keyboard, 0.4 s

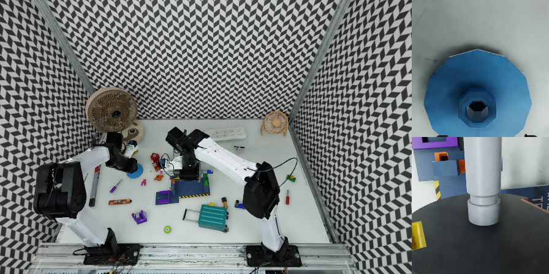R -85 705 394, -18 98 11, -6 -13 99, 72. L -373 812 477, 7 96 27, 96 1 -27, 44. Camera 871, -1 77 64, 100 1 0

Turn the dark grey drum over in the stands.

R> d6 f23 k1 l4 x15 L> d9 r44 s31 i3 e3 l1 x1
